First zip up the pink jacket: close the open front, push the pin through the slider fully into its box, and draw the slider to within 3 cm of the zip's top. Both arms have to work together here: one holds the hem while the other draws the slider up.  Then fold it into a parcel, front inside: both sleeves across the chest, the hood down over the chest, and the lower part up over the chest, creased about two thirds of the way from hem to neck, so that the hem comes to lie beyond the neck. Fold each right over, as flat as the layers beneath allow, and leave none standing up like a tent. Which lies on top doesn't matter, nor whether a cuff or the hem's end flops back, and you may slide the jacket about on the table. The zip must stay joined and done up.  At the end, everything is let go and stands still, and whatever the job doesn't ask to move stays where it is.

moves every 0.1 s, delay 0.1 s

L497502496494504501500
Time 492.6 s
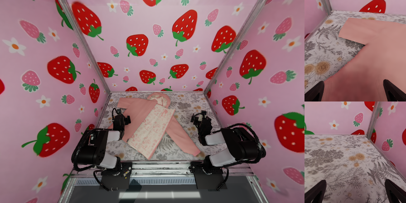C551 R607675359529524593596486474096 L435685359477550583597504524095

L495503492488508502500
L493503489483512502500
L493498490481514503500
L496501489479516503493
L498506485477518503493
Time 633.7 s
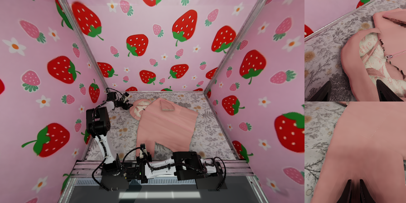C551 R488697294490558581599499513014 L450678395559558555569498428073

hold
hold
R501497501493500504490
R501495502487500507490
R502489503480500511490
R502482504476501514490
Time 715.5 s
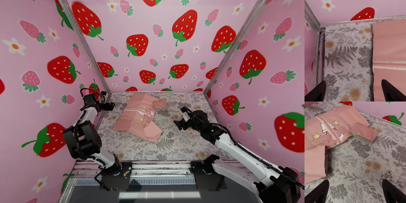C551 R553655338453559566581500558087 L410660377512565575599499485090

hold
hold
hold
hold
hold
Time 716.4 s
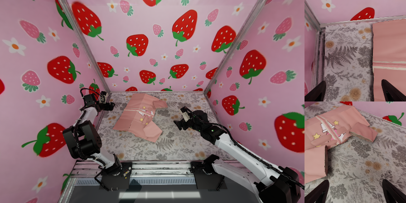C551 R553655338453559566581500558087 L410660377512565575599499485090

done
